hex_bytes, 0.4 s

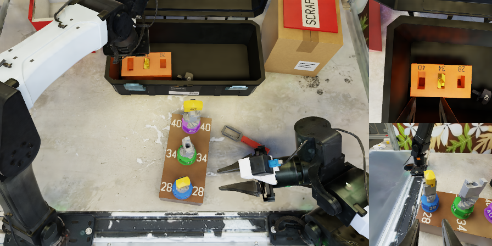R 94 566 93, -95 31 -8, -9 0 100, 26. L -123 595 428, -3 91 42, 100 0 8, 30. Camera 721, 2 94 35, 100 -2 0

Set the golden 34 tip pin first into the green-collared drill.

800800800800800800B6B8C391F93E7CB79A809ADA
